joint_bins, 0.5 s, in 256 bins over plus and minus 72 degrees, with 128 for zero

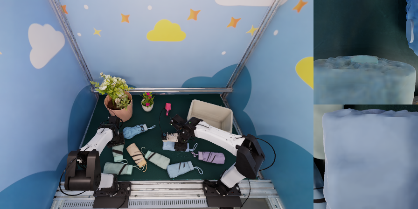R joints 45 93 71 -60 -8 -37, 211 -66 114, 0 19 -98, 99 -15 -3, 50. L joints -1 80 47 -47 -4 -16, 249 313 65, 16 6 -98, 26 -97 -2, 52. Camera -131 66 898, 65 -1 -76, -1 -100 1

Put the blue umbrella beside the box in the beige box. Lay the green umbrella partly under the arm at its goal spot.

90 138 163 103 120 93 20 91 151 161 120 122 100 29
